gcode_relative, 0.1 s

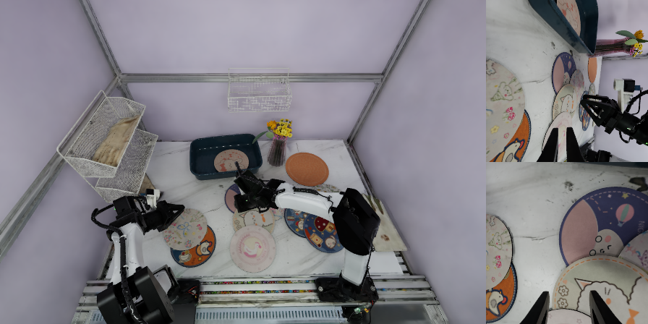R 293 59 100, 32 38 -87, 41 -88 -23, 39. L 244 278 158, 61 -64 -47, 17 -48 86, 5. Camera -131 58 877, 64 -1 -77, -2 -100 0

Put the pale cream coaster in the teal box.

T1 G91 G1 X-0.7 Y9.9 Z-0.9 A0.3 B0.2 C0.4 S37.7
T2 G91 G1 X-8.2 Y5.4 Z-4.7 A2.1 B0.6 C0.4 S15.0
